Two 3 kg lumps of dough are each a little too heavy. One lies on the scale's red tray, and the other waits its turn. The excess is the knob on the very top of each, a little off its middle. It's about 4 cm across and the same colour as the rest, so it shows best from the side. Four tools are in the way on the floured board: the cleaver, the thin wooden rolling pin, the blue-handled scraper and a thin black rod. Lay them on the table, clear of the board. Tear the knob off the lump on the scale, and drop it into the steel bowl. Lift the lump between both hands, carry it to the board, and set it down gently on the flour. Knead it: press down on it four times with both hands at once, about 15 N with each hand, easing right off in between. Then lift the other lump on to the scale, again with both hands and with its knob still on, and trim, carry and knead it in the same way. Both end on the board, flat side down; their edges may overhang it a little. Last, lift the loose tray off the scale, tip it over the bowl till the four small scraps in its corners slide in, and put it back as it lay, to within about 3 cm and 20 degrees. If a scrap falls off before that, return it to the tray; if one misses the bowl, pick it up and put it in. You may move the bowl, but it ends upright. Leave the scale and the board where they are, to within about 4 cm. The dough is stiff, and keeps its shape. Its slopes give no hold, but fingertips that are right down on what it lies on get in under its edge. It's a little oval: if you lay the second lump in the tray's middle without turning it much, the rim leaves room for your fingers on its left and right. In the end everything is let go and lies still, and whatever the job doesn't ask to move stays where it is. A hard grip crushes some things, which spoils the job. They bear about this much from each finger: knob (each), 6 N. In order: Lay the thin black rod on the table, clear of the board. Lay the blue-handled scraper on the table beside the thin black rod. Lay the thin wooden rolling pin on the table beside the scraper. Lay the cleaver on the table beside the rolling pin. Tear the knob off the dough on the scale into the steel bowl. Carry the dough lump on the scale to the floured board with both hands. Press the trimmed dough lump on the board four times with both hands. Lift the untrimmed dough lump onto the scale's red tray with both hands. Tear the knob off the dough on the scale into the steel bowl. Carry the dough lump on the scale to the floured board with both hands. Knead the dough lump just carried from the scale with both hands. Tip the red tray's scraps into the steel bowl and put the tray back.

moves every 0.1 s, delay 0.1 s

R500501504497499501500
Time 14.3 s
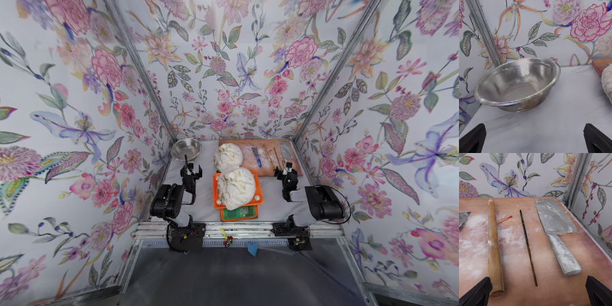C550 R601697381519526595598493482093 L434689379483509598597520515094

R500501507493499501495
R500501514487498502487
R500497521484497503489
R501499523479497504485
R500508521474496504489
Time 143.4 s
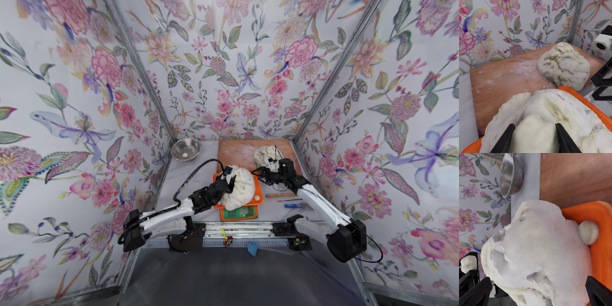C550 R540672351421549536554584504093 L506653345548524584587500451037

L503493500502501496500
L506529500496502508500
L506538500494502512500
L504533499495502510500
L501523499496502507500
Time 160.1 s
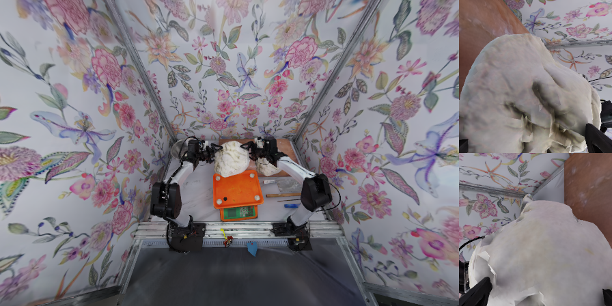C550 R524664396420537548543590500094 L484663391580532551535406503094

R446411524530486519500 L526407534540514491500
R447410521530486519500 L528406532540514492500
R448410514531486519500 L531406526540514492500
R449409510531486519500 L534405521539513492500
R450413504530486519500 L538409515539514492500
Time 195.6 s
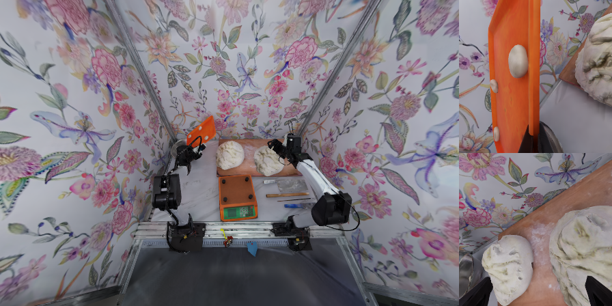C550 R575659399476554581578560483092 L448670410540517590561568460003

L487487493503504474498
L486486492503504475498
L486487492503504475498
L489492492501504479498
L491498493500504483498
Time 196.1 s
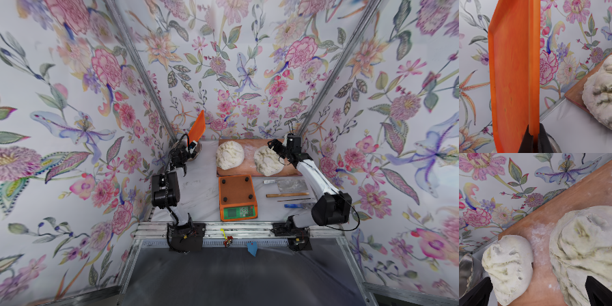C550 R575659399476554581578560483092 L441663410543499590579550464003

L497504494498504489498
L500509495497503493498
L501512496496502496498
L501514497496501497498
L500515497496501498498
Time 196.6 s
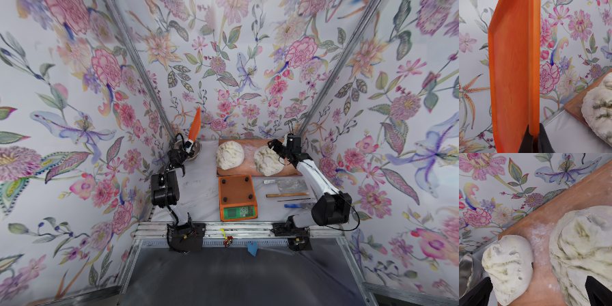C550 R575659399476554581578560483092 L440659409545491589582543463003

L500516497495500498498
L499515498496500499498
L499510499497500499498
L498505500
hold
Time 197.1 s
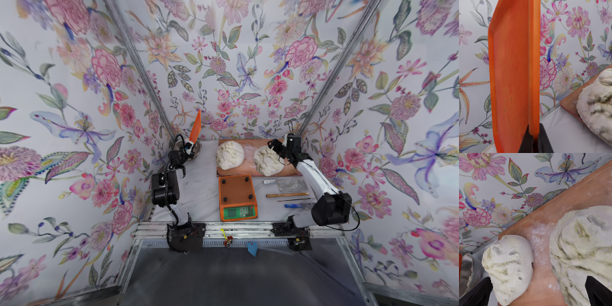C550 R575659399476554581578560483092 L440663408545493589583540461003

hold
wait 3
L506497494500500503498
L512494488501500506498
L524493473501500512498
L534486461503500518498
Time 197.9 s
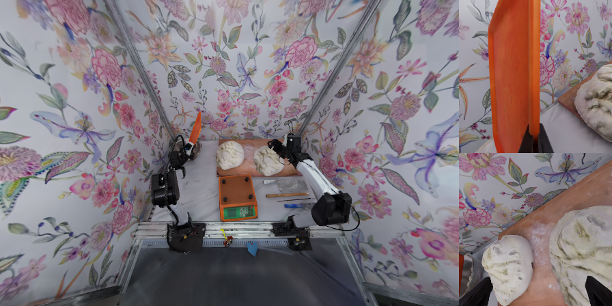C550 R575659399476554581578560483092 L440665406545497589583540460003

L542483453504501522498
L544485452505501524498
L541495453503499524498
L537507454500497523498
L534515455497496522498
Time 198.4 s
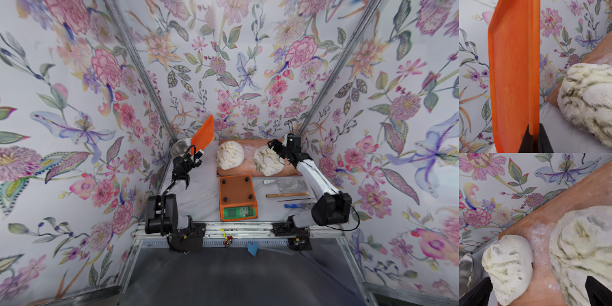C550 R575659399476554581578560483092 L457659387548503588569560460003

L532517456497495522498
L530518456497494522498
L529518456497494522498
L526521456497493522498
L523523456497491522498
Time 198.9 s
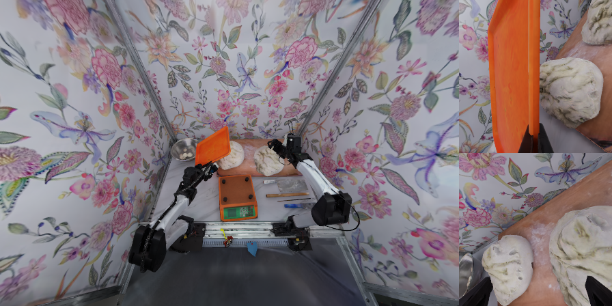C550 R575659399476554581578560483092 L475663367548515586552574458003

L520527457496490523498
L516528458496489524498
L512527460497487525498
L508526461499485526498
L506520463502484526498
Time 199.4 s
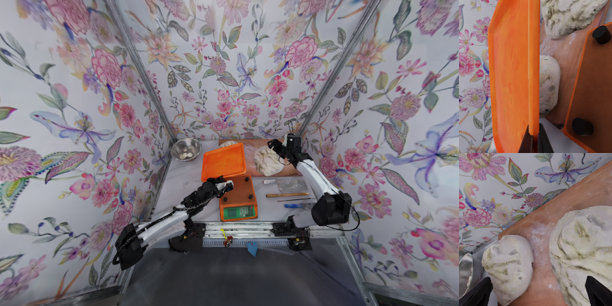C550 R575659399476554581578560483092 L492673346545531584529583453003

L505513466504483524498
L505501468508483522498
L505494469511483519498
L507492468512485518498
L508493468512487518498
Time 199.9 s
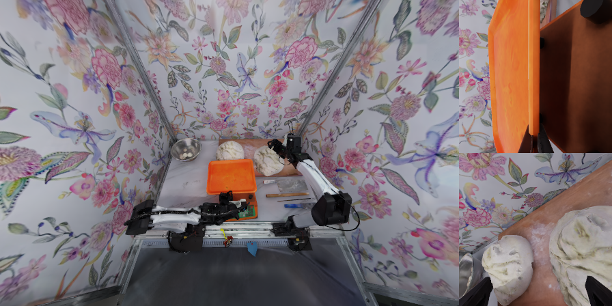C550 R575659399476554581578560483092 L506682327533544584504588453003

L507493471511489517498
L505491474511490516498
L497489483511491513498
L491487490512493512498
L483485501513494510498
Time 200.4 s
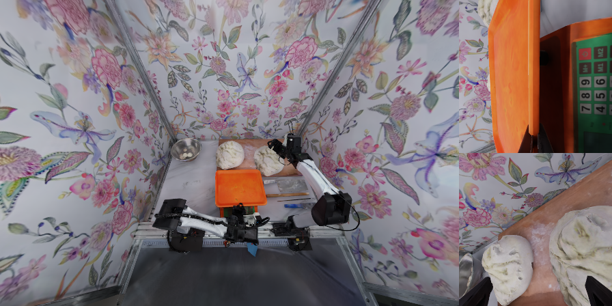C550 R575659399476554581578560483092 L519686311524550583496586449003

L481483506514496510498
L481483509514497510498
L483483509514498510498
L484482509514499510498
L485482509514499510498
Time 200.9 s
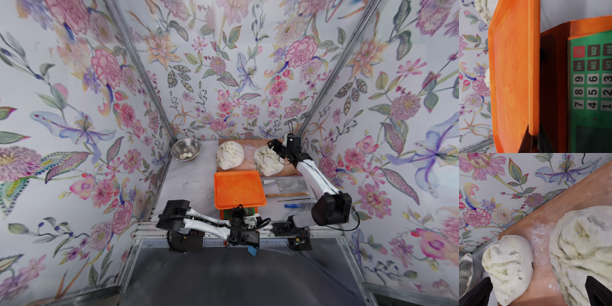C550 R575659399476554581578560483092 L518686310521551584497586449003

L486483509514499510498
L487484509514499509498
L488487508512499509498
L488490507510500508498
L491492506507500506498
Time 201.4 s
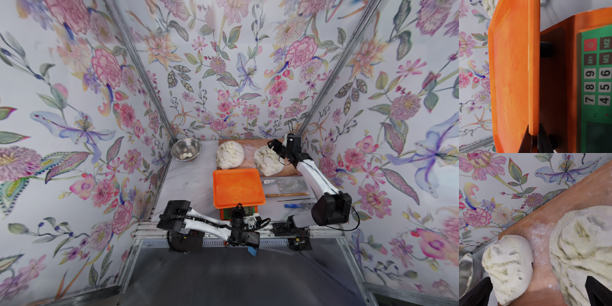C550 R575659399476554581578560483092 L516684311518546587494589455003

L494494504505500504498
L496497502503500503498
L497499501
hold
hold
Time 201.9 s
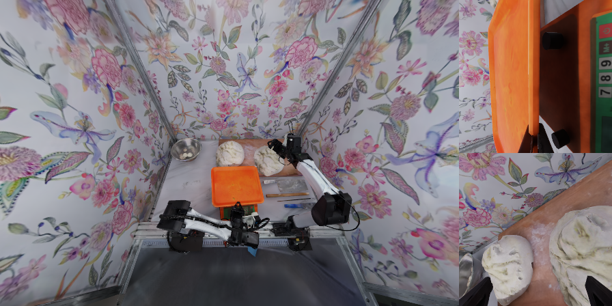C550 R575659399476554581578560483092 L515682312516541590490591460003

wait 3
L502507499498500498498
L504513498497500497498
L506521497495500495498
L506529497494500495498
L505533497494500496498
L505533497494499497498
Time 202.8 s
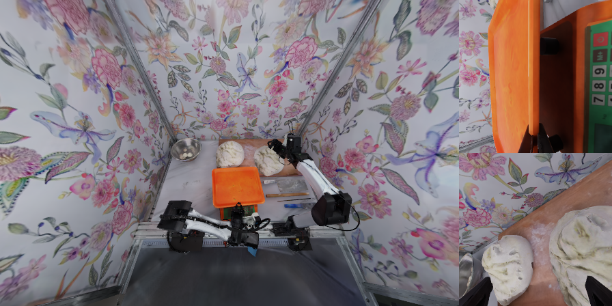C550 R575659399476554581578560483092 L516685312518541589494591459003

L504528497494499498498
L503524497494499498498
L496520500494500498498
L490519502495500499498
L488515506494500499498
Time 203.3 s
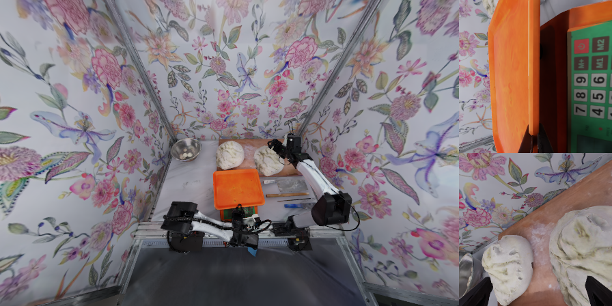C550 R575659399476554581578560483092 L516691312519541589496591459003

L490508507493500497498
L492506506491500496498
L493505505490499495498
L494504504490499495498
L495503503491499495498
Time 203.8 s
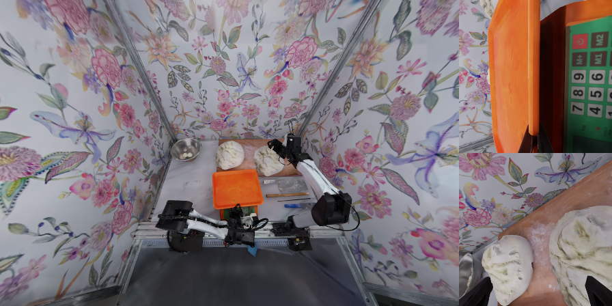C550 R575659399476554581578560483092 L515692313522544587501589455003

L495504503492499496498
L495505503494499498498
L495506502495500500498
L495507502495500500498
L495507502495500500498
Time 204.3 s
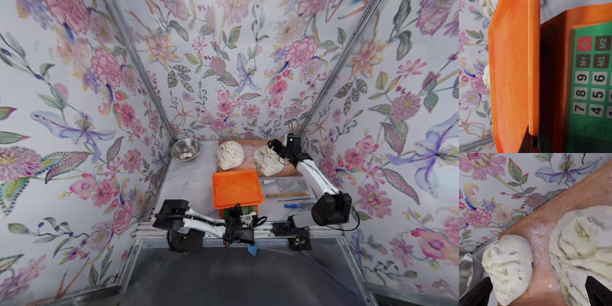C550 R575659399476554581578560483092 L515691313524546586505587452003

L495506502495499500498
L496506502496500501498
L496506501497500502498
L496506500498500502498
L497506499498500503498
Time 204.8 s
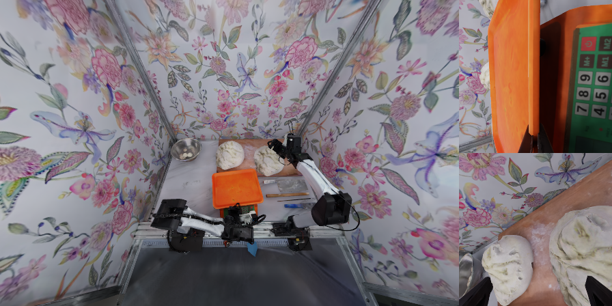C550 R575659399476554581578560483092 L515691314524547585507586450003

L498506499498500503498
L498506499498500503498
L498506499498500503498
L498506499498500503498
L499506499498500502498
L499505499
L499505499
L499505499
L499505499
L499505499
L499505499
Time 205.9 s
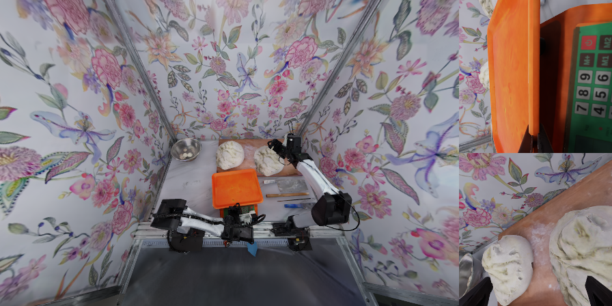C550 R575659399476554581578560483092 L514691314524548584508586449003

L499504499
L500504499
L502504499499502502498
L503505499499502502498
L504505499499503502498
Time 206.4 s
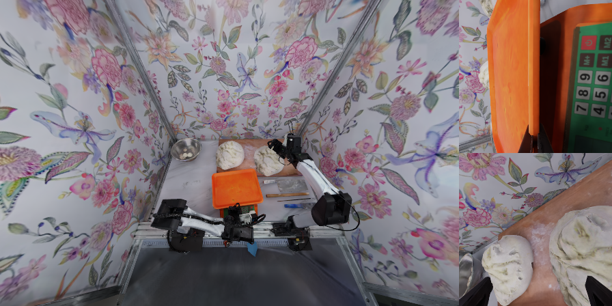C550 R575659399476554581578560483092 L514692314524548585508586449003

L506505499499503501498
L507505499499503501498
L507505499499503501498
L507505499499503501498
L506505498499503501498
L506505498499503502498
L505505498499503502498
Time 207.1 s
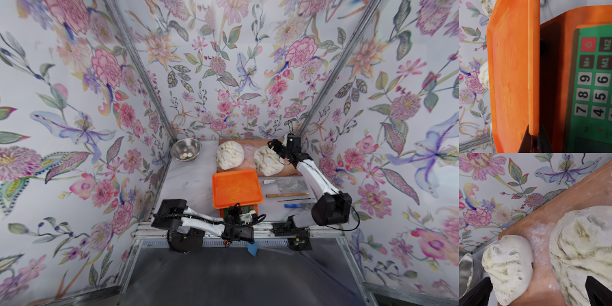C550 R575659399476554581578560483092 L515692314524548584508586449003

L505505498499503502498
L506505498499503502498
L505505498499503502498
L509494499501503495498
L513482500504503488498
L517474499505502482498
L521467498505500475498
L524462498506499473498
L527462496505499472498
L528463496505499473498
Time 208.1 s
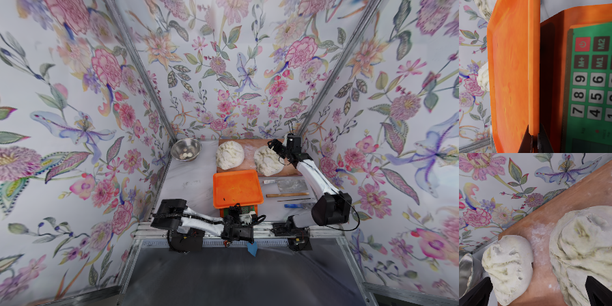C550 R575659399476554581578560483092 L515693314526549584506585448003

L530463495504500473498
L530466495504500475498
L531468494503500476498
L529473494502500479498
L528477494502501482498
L521482496502500486498
L514487497501500490498
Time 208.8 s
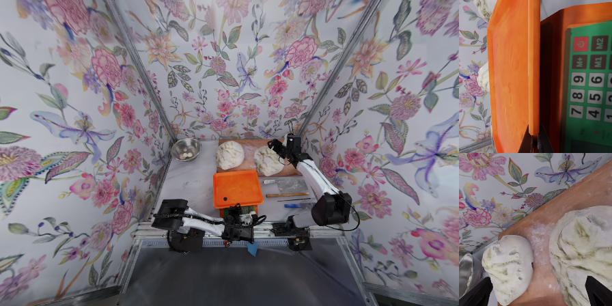C550 R575659399476554581578560483092 L515693314525549584505586449003

L508493498500500495498
L502499498499500500498
L503499498
L503499498
L503499498
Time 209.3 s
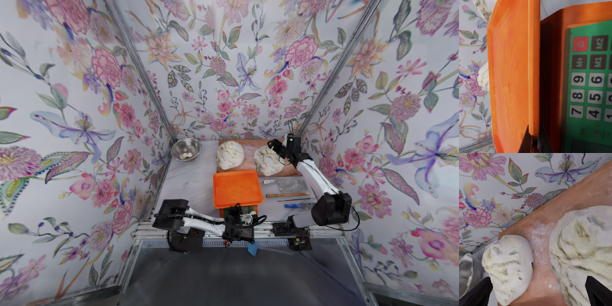C550 R575659399476554581578560483092 L515693314524549584504586449003

L503499498
L503499498
L503499498
L503499499
L503499499
L503499499
L502499499
L502499499
L502499499
L502499499
L502499499
L502499499
L502499499
L502499499
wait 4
L502495501501500497522
L504490502503499495522
L503488502504498494516
L503485502506498493500
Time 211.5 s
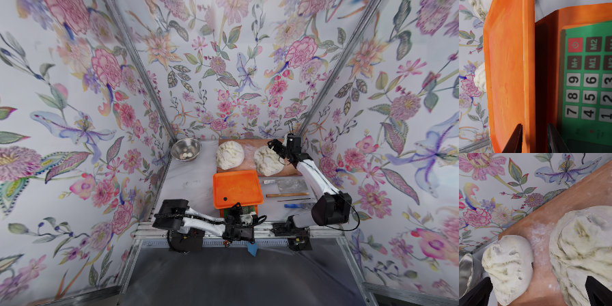C550 R575659399476554581578560483093 L516694313524551583504585447023

L502481496505498493500
L500478490505498493500
L498473483505498493500
L498468479505498493500
L494466486506497493524
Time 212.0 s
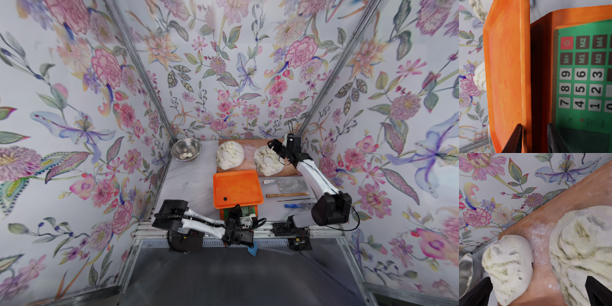C550 R575659399476554581578560483093 L515692309525552582504584446023

L489466494507497494524
L484469501507497496534
L484466503507497496522
L485464503506498495533
L487464502505499495522
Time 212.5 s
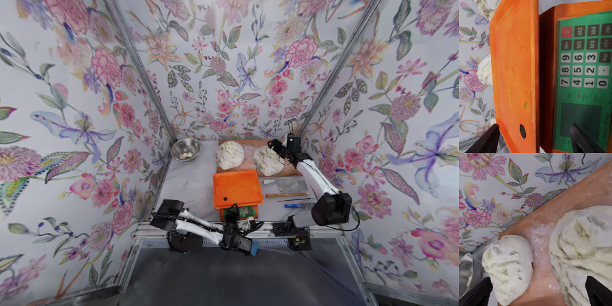C550 R575659399476554581578560483093 L510687305523552582504584445072

L484464502505500496516
L482462502504500497505
L484465501504500497500
L487469501503500497500
L492477501503500497500
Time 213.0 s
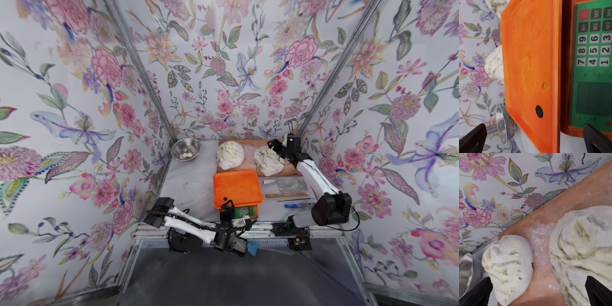C550 R575659399476554581578560483093 L504679305522553582503584445092

L497482501504500496500
L500484501504500495500
L503484501504501494500
L504485501503501494500
L504485501503501494500
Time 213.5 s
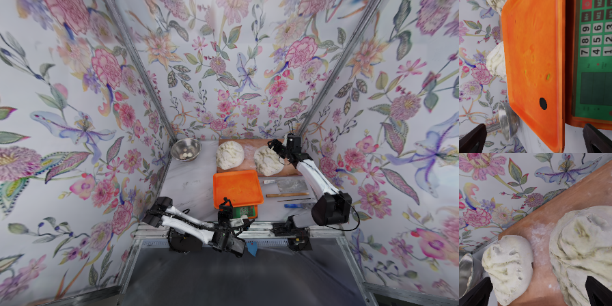C550 R575659399476554581578560483093 L501677304521553582501584446092

L504485501503500494500
L503488502504500495500
L502492503504500497500
L500496502
hold
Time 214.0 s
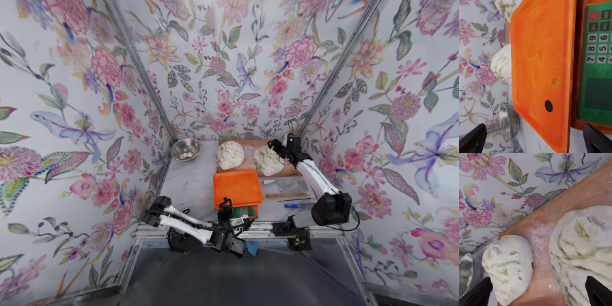C550 R575659399476554581578560483093 L502674305524550583505585447092

hold
hold
L499502500
L499502500
L499502500
L499502500
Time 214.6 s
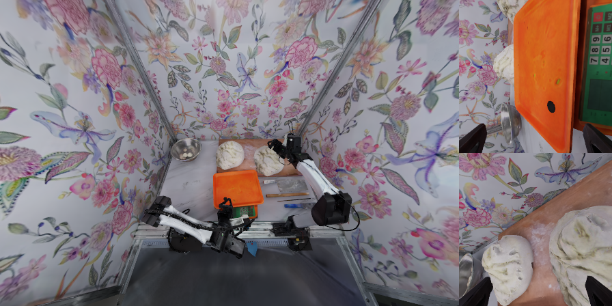C550 R575659399476554581578560483093 L502673305524549584506585448092

L499502500
L499502500
L499502500
L499502500
hold
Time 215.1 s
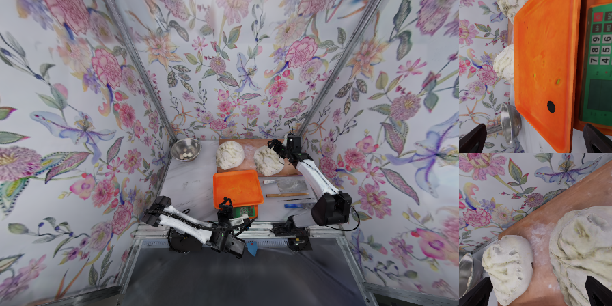C550 R575659399476554581578560483093 L502673305524549584506585448092

hold
hold
hold
hold
hold
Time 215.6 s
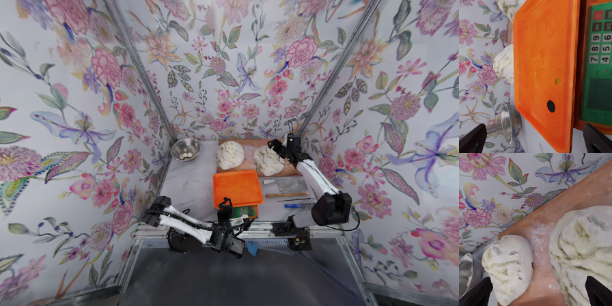C550 R575659399476554581578560483093 L502674305524549584506586449092

hold
hold
hold
hold
hold
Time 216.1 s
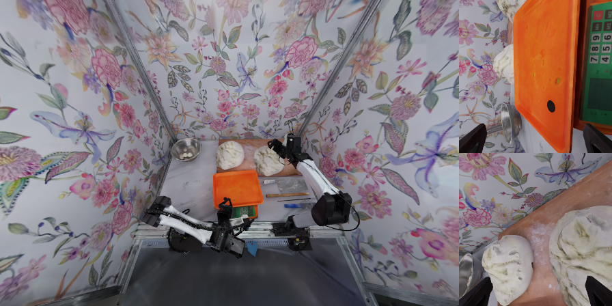C550 R575659399476554581578560483093 L502674305524549584506586449093

hold
hold
hold
hold
hold
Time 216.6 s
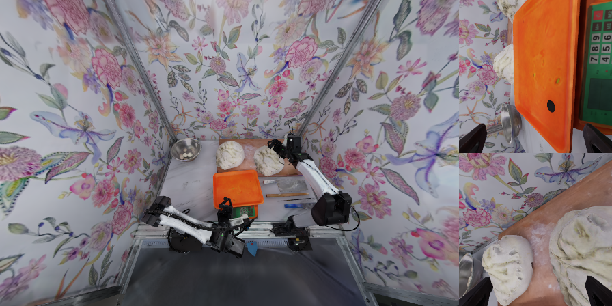C550 R575659399476554581578560483093 L502674305524549584506586449093

done
